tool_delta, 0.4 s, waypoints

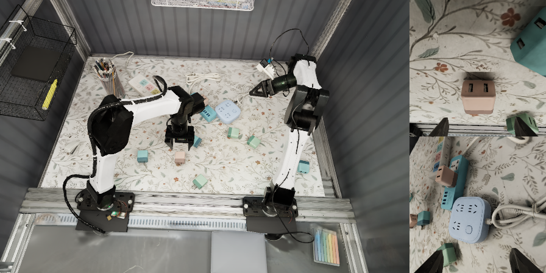R 232 784 641, -81 58 8, 48 59 65, 66. L -78 836 401, -2 96 -29, 100 1 -3, 64. Camera 900, 2 88 47, 100 -2 0

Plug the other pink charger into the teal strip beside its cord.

R500500500500500500499 L492500504501494501501
